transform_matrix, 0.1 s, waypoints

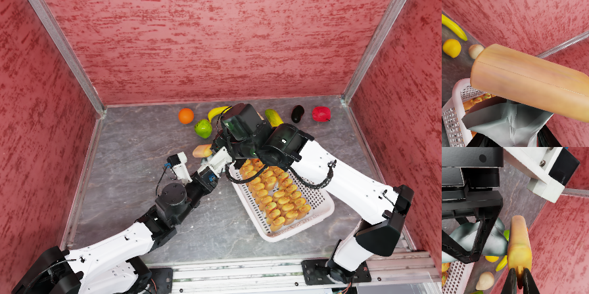R 286 52 299, 45 57 -69, 41 55 72, 5. L 273 59 224, 81 -58 -8, -22 -43 88, 41. Camera -107 44 890, 56 -1 -83, -5 -100 -2
right matrix: -0.794 0.410 0.448 0.286 0.608 0.555 0.568 0.052 -0.016 0.724 -0.690 0.299; gripper: 0.005
left matrix: 0.543 -0.224 0.810 0.273 0.691 -0.429 -0.582 0.059 0.478 0.875 -0.078 0.224; gripper: 0.041

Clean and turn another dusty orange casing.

right matrix: -0.798 0.426 0.426 0.271 0.602 0.586 0.542 0.034 -0.019 0.689 -0.724 0.307; gripper: 0.000
left matrix: 0.524 -0.212 0.825 0.275 0.704 -0.438 -0.559 0.061 0.480 0.874 -0.080 0.223; gripper: 0.031
